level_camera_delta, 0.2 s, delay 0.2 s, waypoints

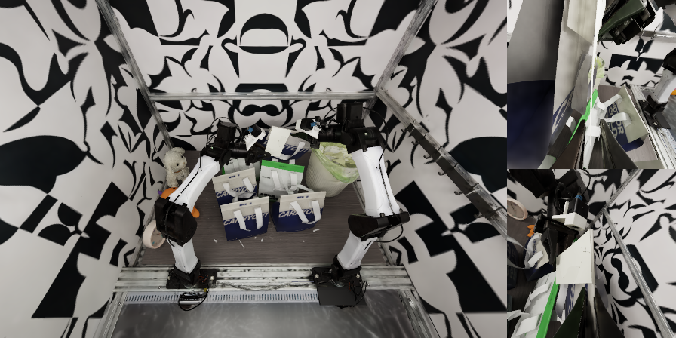R 161 435 526, -82 36 45, 15 -61 78, 10. L 62 528 509, 96 25 13, 16 -8 -98, 22. Camera 893, 1 78 63, 100 -1 0

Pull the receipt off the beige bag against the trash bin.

R500501500500500500490 L499494500500500500501
